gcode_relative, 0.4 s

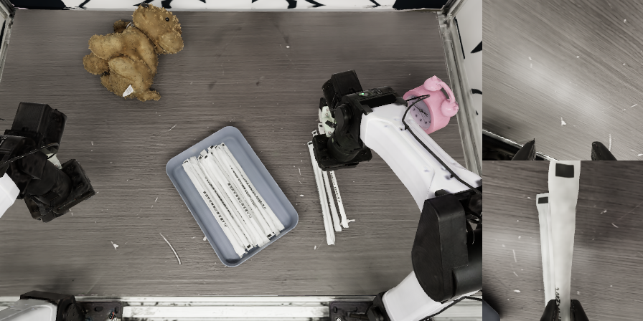R 310 -221 63, -3 2 -100, 16 -99 -3, 8. L 216 282 121, -2 0 -100, 55 -84 -1, 40. Camera 52 -29 843, 32 0 -95, 0 -100 0

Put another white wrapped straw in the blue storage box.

T1 G91 G1 X0.0 Y1.3 Z-0.5 A0.0 B0.1 C0.1 S5.8
T2 G91 G1 X0.0 Y0.0 Z0.0 A0.0 B0.0 C0.0 S40.2
